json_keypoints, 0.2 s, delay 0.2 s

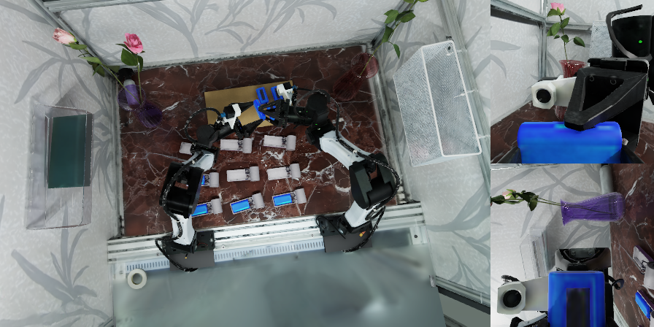R 423 -21 212, 25 96 -9, -10 -7 -99, 37. L 424 3 208, 32 -94 15, -95 -31 10, 68. Camera 108 72 1103, 16 -2 -99, -11 -99 0
{"right": {"points": [393.0, -136.9, 222.5, 425.7, -19.2, 240.1, 419.7, -23.0, 183.3]}, "left": {"points": [385.4, 115.1, 189.1, 382.1, -10.5, 212.2, 465.2, 16.3, 203.1]}}

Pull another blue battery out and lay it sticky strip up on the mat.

{"right": {"points": [392.7, -136.9, 221.1, 423.5, -20.5, 219.9, 421.4, -21.9, 200.1]}, "left": {"points": [385.4, 115.1, 189.1, 373.3, -13.4, 213.1, 474.0, 19.1, 202.1]}}
